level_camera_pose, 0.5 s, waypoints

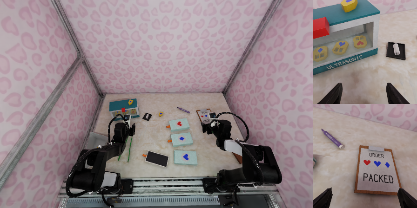R 373 810 496, -9 48 87, 97 -15 19, 92. L -194 804 479, 9 46 88, 99 8 -14, 64. Camera 893, 0 77 64, 100 0 0
R593703374491548587597485519092 L452701370509546588599508486064

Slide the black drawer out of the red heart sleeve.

R582701376455555570577484562092 L474701372541555573583511445050
